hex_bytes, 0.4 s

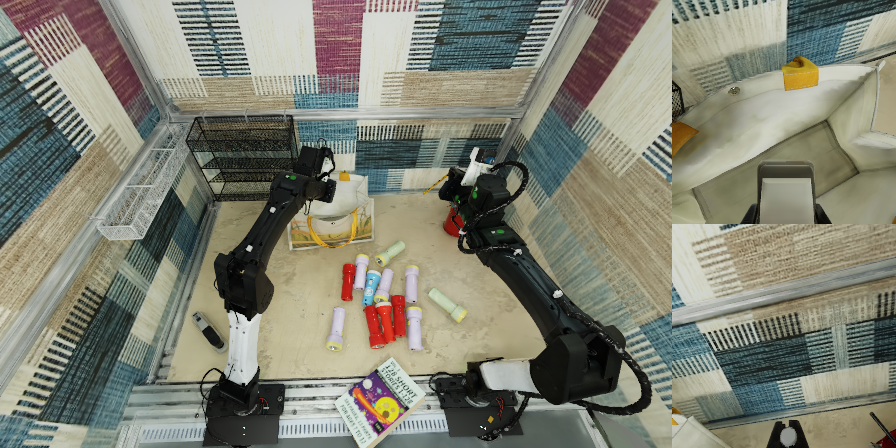R 305 503 581, -1 8 100, 97 25 -1, 4. L -41 616 638, 26 69 67, 94 -1 -35, 29. Camera 880, -1 78 63, 100 2 0

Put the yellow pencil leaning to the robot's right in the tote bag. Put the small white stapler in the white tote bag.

8297698078A87EE7E1FFF593848B5A7DA63E881FFF
